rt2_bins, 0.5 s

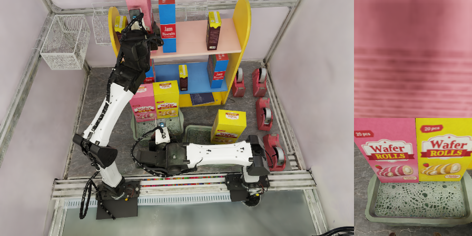R 165 83 257, 84 17 -52, 13 -99 -11, 32. L 478 111 514, 100 -2 0, -2 -100 3, 83. Camera -155 24 992, 47 -2 -88, -7 -100 -2

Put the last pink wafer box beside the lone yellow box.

0 128 128 128 128 128 128 170 128 128 127 129 129 127 38
